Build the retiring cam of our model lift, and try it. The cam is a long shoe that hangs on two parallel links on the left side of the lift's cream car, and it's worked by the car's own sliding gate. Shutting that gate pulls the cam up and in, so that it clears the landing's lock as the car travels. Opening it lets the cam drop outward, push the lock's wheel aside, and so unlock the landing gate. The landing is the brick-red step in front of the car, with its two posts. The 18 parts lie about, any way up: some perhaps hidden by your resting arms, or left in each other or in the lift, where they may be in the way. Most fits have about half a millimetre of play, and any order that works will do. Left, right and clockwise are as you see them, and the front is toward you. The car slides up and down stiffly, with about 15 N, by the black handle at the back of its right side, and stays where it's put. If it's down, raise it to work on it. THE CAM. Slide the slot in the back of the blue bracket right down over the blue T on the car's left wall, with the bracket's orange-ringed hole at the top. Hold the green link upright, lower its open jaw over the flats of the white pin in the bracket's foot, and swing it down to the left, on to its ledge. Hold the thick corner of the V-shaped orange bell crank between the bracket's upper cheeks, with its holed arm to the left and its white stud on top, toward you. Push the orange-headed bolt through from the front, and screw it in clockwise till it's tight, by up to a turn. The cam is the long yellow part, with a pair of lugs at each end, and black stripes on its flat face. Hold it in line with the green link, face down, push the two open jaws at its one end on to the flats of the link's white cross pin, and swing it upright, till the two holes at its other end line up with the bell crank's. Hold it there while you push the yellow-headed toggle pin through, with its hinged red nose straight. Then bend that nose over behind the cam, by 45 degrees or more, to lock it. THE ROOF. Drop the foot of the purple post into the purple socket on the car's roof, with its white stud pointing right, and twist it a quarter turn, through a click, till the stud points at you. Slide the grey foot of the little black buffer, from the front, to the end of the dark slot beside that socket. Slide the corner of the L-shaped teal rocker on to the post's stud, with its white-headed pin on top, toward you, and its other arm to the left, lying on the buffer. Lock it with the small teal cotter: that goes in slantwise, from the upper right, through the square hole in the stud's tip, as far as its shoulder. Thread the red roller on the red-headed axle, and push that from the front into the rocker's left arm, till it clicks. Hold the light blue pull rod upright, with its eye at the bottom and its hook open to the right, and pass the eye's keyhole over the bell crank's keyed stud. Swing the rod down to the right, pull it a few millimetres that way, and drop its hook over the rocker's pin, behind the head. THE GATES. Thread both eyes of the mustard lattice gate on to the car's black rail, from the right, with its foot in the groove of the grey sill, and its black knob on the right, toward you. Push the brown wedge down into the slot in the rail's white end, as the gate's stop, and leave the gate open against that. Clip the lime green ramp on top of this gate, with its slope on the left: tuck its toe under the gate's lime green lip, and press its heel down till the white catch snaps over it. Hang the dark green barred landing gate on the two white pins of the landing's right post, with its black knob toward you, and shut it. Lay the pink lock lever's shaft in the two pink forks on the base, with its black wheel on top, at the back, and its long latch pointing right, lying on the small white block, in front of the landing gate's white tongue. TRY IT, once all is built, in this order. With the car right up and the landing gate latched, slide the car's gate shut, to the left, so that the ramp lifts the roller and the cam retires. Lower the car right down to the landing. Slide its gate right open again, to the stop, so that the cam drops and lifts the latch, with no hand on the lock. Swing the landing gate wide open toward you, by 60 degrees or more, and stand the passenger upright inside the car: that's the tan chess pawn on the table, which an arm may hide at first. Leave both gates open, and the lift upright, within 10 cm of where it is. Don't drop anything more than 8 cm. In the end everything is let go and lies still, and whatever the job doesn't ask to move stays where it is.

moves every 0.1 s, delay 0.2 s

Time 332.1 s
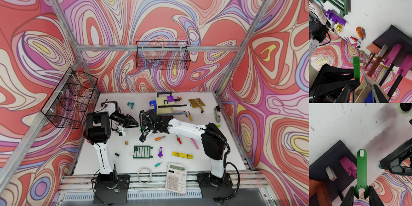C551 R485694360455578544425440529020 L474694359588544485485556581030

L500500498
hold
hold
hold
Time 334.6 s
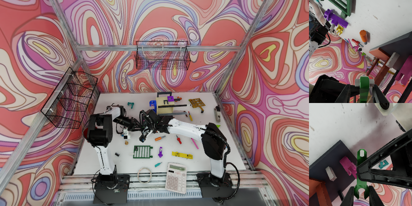C551 R485694360455578544425440529020 L482698355589544485485557581030

L500500502
hold
hold
hold
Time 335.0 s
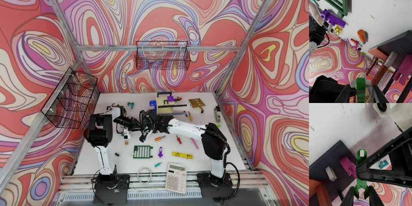C551 R485694360455578544425440529020 L482698356589544486485556582030

hold
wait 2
L500500499499500500470
L500500500499500500470
L500500500499500500488
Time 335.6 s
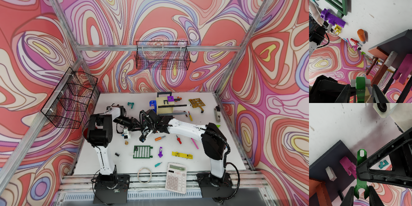C551 R485694360455578544425440529020 L482698356589544486485555582020

L499500500500500500491
L499500500500500501491
L500500499500500501491
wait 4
R500500500500500500514
R500500500500500500512
R500500500500500500510
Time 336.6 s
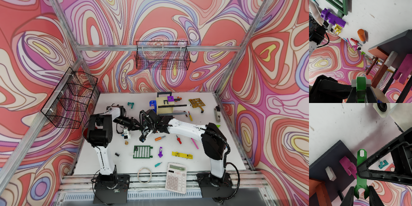C551 R485694360454578544425440529020 L482698356589544486485556582009

hold
L500503500
L500503500
L499503500
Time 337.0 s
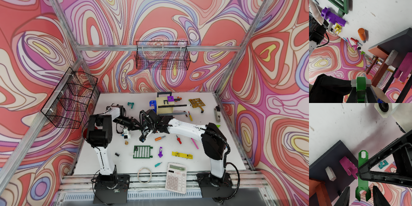C551 R485694360454578544425440529031 L482697356589544487485556582009

L500503500
L500503500
L500502500
L500502500
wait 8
R504494496
R507488493
R511481489
R516474485
R518468483
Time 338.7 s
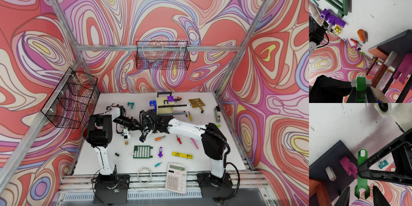C551 R486694360455578544425441529031 L482698356589544487485555582009

R519468482
R516481485
R513493488
R509501490497500498500
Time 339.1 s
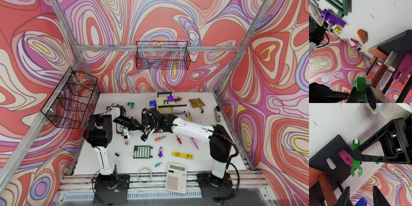C551 R489684358453576546427438528031 L482698356589544487485555582009

R508503490497500498500
R507501491
R507500492
R506498493
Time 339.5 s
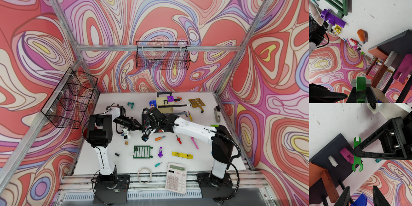C551 R490685357454577545426439529031 L482698356589544487485555582009

R503496495
R501495497
R499498498
hold
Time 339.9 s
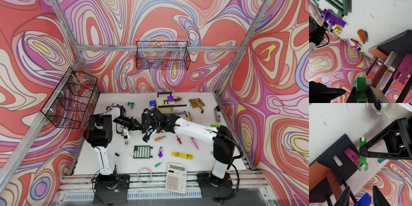C551 R492684356455578544426440530031 L482698356589544487485555582009

R499502499
hold
hold
hold
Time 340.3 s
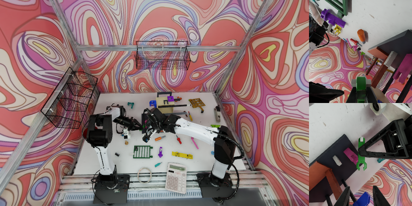C551 R491684355455578544426440530031 L482698356589544487485555582009

hold
R508500501499505502500
R516499501497510504500
R524496502496516507500 L501497502504502499491
R527490506496520511500 L501493504509503499491
R529487508495523513500 L502489507513505498491
R532488511495525513500 L502486509517506498491
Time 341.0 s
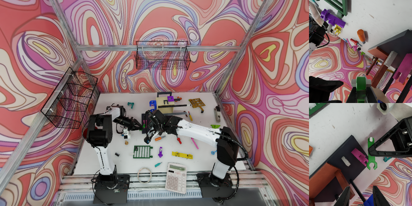C551 R497686352457579544431440540031 L482698356589544487486554583009

R532489511494526513500 L503481511521506498491
R533491510494526513500 L503479510522507498491
R533492509494526513500 L503475511526508498491
R534493509493527513500 L503469513530509498491
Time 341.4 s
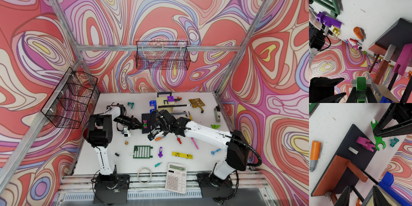C551 R506684353460578549446437556031 L482697357589545487490544589009

R533493509493527513500 L503466513532509498491
R534494508493526513500 L503466513533509498491
R536496506493526512500 L503467512533510499491
R537496505492526511500 L502468512533510499491
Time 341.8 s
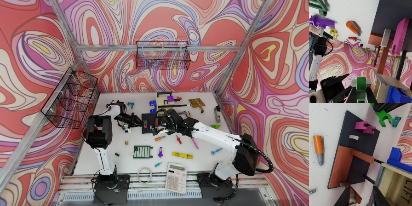C551 R518682355464576554473437573031 L483691360589545491500521598009

R536496505492526511500 L502468512533510499491
R536497505492526511500 L501468512533510500491
R537499504492526511500 L501468511533511500491
R537499504492526511500 L501467511534511500491
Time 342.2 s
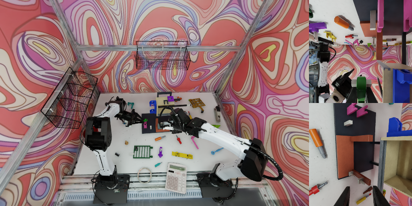C551 R527680356469577556496440580031 L484686363589546494508499600009

R537498504492525511500 L501468509533512501491
R537498504492525511500 L501468507533512501491
R536499503492525511500 L500468507533512502491
R535500502492525511500 L499469507532512502491
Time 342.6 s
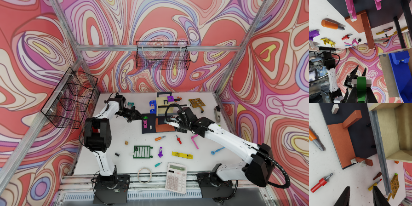C551 R540679357476578558526448581031 L484680366588547497519470594009

R535500501491524512500 L498470507532513502491
R535500501491524512500 L498471507532513502491
R534500501491524512500 L497475506532514502491
R533500500491523512500 L497478506531514502491
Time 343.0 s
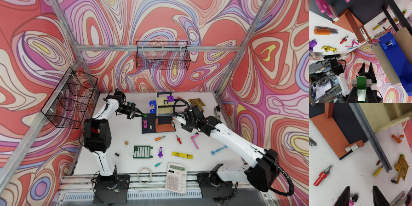C551 R551678359483580558551457574031 L484675368587549499530448580009

R530499500492522512500 L496481507530513502491
R526497500493519511500 L495484508527512501491
R520495500495516509500 L495488507524510501491
R511494501497510507500 L497490506518507501491
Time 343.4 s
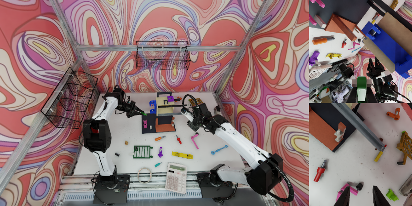C551 R562679359489583554572468562031 L484671369587550500539431561009

R509492502498509506500 L496493507515506501491
R508490504499508506500 L496492507514505500491
R510489505500508506500 L496492508514505500491
R509489506500507506500 L495493508513504500491
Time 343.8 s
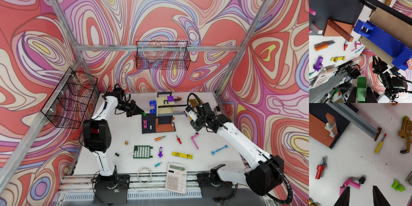C551 R566680358491586551579475556031 L484670370587550500543425550009

R508490505500507505500 L495492509513504500491
R508489505500507505500 L496492509513504500491
R507490505501506505500 L496492509512503500491
R505490505501504504500 L496493507510502500491
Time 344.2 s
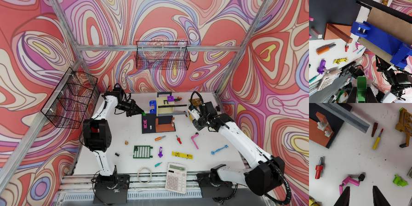C551 R569679358492586550583478551031 L483670370587550500545422543009

R502491505502502503500 L496493507508501500491
R500490505502501503500 L496493507507501500491
R500490505502501502500 L497493507506500500491
R500490505502501502500 L497493507506500499491
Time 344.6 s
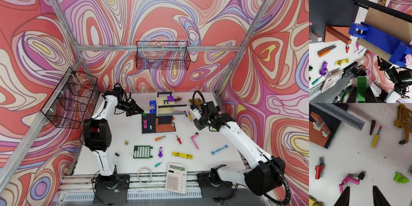C551 R571679358492587549585480548031 L483670371587550500546420539009

R500490506502501502500 L497493506505500499491
R500492505 L498495505505500500491
R500496503 L500496503503500499491
L501498501
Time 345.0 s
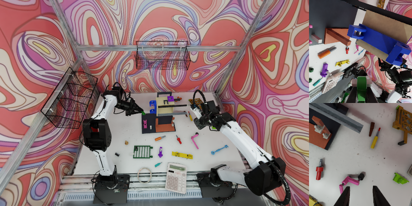C551 R571677359491586551586481547031 L482669372587550502546419536009

hold
hold
hold
hold
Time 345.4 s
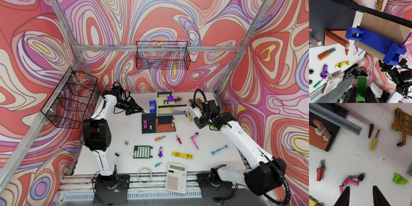C551 R571676359491585551586481547031 L482668373587550503546418535009

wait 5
R511501501498507503500 L499499502507504499491
R522499501496514506500 L497499504514507499491
R531498501494519508500 L496500507520510498491
R531498500493521510500 L495502510523512498491
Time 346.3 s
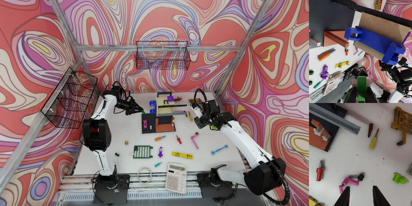C551 R573677359492586551588483544031 L482668373587549503546417531009

R529500498492521511500 L495503512525512497491
R528502497492521511500 L495504512526512497491
R527502496492520511500 L496504512526512496491
R525501496492519511500 L496504512527512496491
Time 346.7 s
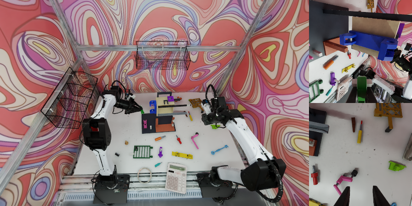C551 R586675361496588547598494519031 L481668375589546504546411506009

R515501496494512508500 L497506512527512495491
R504502496496506505500 L498506512528511495491
R497503496497501503500 L498505512529511495491
R495503497 L499506511528510496491
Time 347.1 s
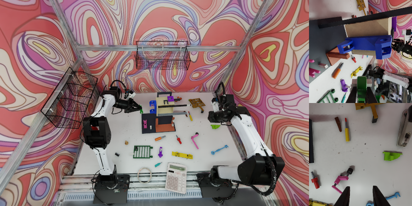C551 R594675361497590543600503501031 L480669377591541505542412479009

R496502498 L499509509527510496491
R497501498 L500511508526510496491
R497501499 L500512508526510496491
R498501499 L501511508527510497491
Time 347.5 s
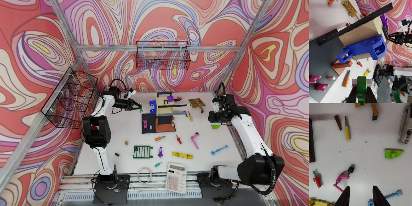C551 R593675360496591542600504501031 L480668380593537507535420452009

L502511507527509497491
L503510506527509497491
L504510506527509498491
L505509506527509498491
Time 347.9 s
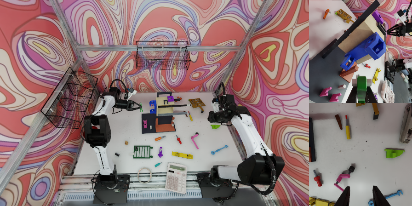C551 R593675360496591541600504501031 L480670381594532508528434430009

L507510505527510499491
L508511504527510499491
L509512503526510500491
L511512502526510500491
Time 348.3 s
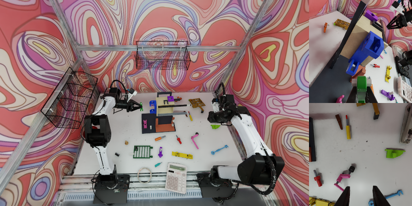C551 R593675360495591541600504501031 L480670383595530509522456413009

L512512502524510500491
L512511502523509500491
L511511502521508500491
L511511501520508500491
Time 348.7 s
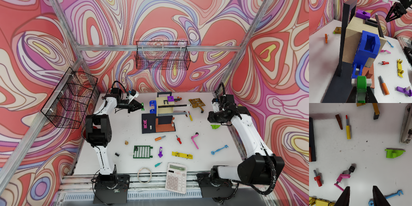C551 R593675360495591541600504501031 L483671384595529508514480403009

L512509501515506500491
L512508501510504500491
L512508500505503500491
L512506500503502500491
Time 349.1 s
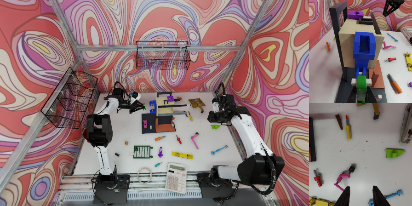C551 R593675360495591541600504501031 L486673384596528507508496400009

L512504501
L510504500
L507503500
L504502500
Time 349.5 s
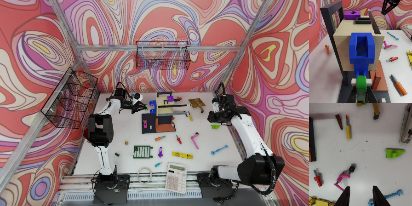C551 R593675360495591541600504501031 L489674384596528506506499400009

L502501500
L502502499
L502502499
L502502498
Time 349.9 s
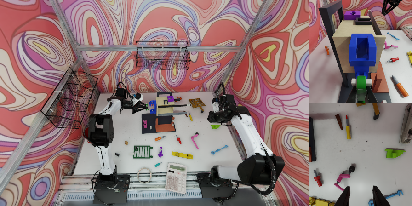C551 R593675360495591541600504501031 L490674384596527506506499400009

L502500499
hold
hold
hold
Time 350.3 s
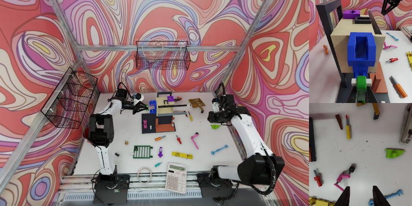C551 R593675360495591541600504501031 L491675384596527505506498400009

hold
L506499501
L512499501
L512500501
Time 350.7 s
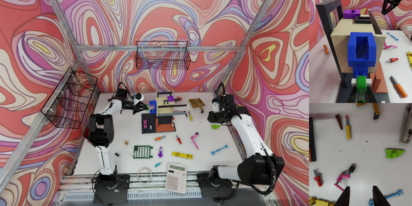C551 R593675360495591541600504501031 L491674384596528506507498400009

L512501502
L509500504
L509500504501498500491
L509499503
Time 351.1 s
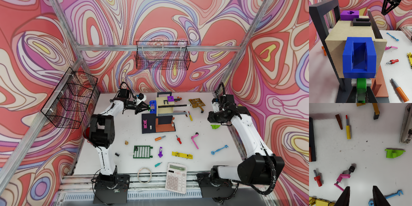C551 R593675360495591541600504501031 L495675384596528505506498400009

L508499503
L508499504
L509500503
L507501503
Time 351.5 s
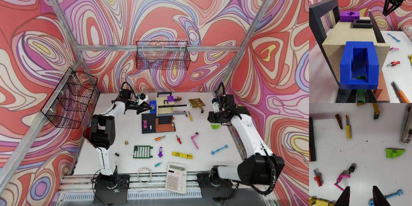C551 R593675360495591541600505501031 L498675384596528506507498400009

L504500503
L501500503
L500501502
hold
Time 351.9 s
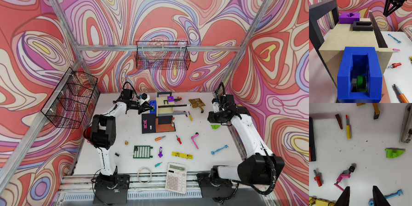C551 R593675360495591541600505501031 L500675384596528506507498400009

hold
hold
hold
hold
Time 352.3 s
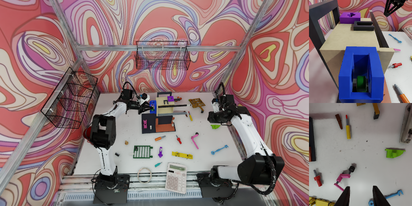C551 R593675360495591541600505501031 L500675384596528507507499400009

hold
L499502500
L499505500
L499506500501500500491
L499508500
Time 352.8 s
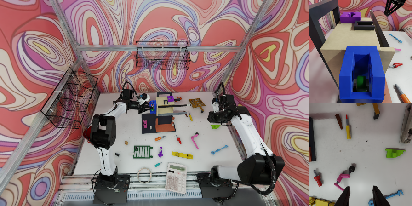C551 R593675360495591541600505501031 L499675385596528507508499400009

L499507500
L499504501
L499503501
L499503501
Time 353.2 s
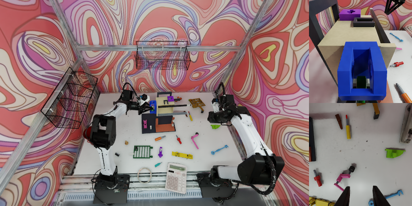C551 R593675360495591541600505501031 L499676384596528507508500400009

L499503501
L499503501
L499503501
L500503500
L500502500
L500503500
L500503500
L500503500
L500502500
L500504500500500500491
L500506500501500500491
L500505500
L500504500
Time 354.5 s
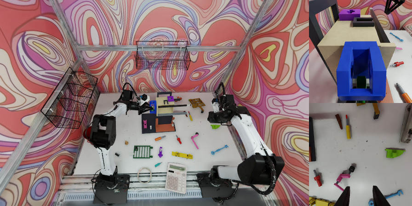C551 R593675360495591541600505501031 L499677384596528508508501400009

L500503500
L500503501
L500503501
L500503500
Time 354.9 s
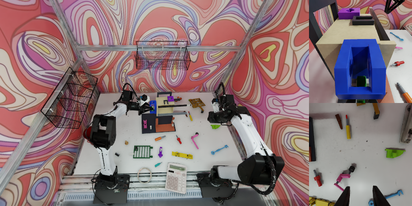C551 R593675360495591541600505501031 L499677384596528508508501400009

L500503500
L500502500
hold
hold
